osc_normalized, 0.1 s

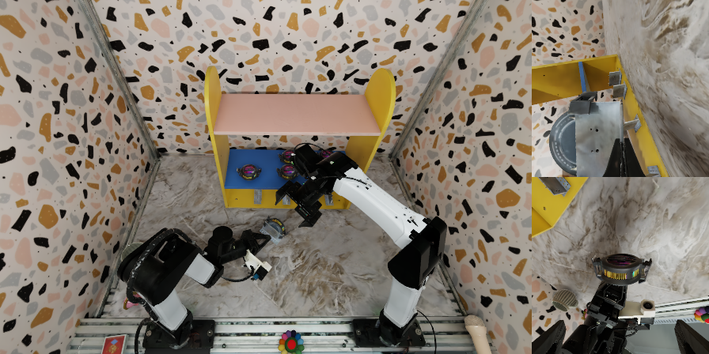R 288 -19 222, 2 39 -92, -63 -71 -32, 94. L 265 48 95, 45 -85 -26, -6 26 -96, 2. Camera -116 65 880, 64 -1 -77, -1 -100 1

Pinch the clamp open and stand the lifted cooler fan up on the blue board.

[0.001, 0.004, -0.013, -0.002, 0.004, -0.005, -1.00, 0.007, -0.016, -0.001, 0.006, -0.033, -0.015, 1.00]
